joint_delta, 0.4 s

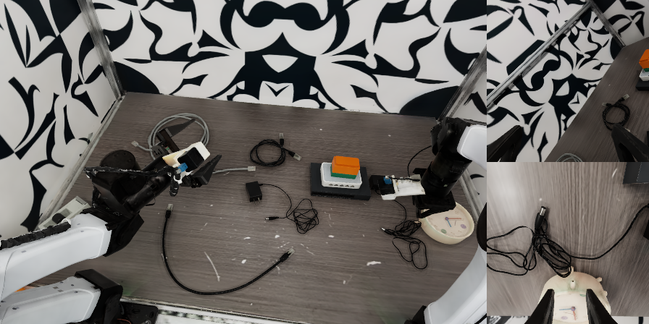R joints -9 104 76 -62 3 -99, 322 -370 73, -1 -6 -100, 100 -1 -1, 34. L joints -19 59 18 48 17 43, 307 145 251, 80 -59 8, -38 -61 -70, 91. Camera -130 4 723, 64 8 -77, 13 -99 0

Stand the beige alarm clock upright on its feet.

R490532472563499487500 L500500500500500500501
